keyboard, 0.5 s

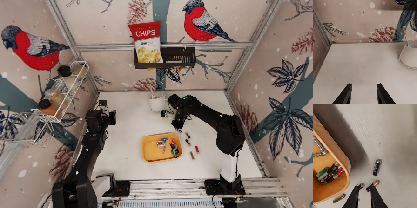R 120 750 432, -8 100 2, 42 2 91, 16. L -274 644 472, 5 39 92, 100 -1 -5, 37. Camera 858, -1 77 63, 100 1 0

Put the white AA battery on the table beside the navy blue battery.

R> a64 f40 s63 i3 q20 j10 x1
